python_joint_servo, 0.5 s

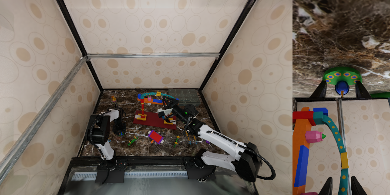R joints 40 65 44 26 1 -88, 315 -57 355, 79 61 7, -3 -8 100, 26. L joints -4 99 54 -58 4 -16, 218 270 22, -26 -5 -96, 19 -98 0, 40. Camera -126 71 897, 65 -2 -76, -2 -100 0
right.servo_j([0.697, 1.143, 0.768, 0.445, 0.011, -1.531])
right.gripper.move(0.026)
left.servo_j([-0.077, 1.735, 0.941, -1.019, 0.074, -0.278])
left.gripper.move(0.040)

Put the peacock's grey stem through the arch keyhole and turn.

left.gripper.move(0.005)
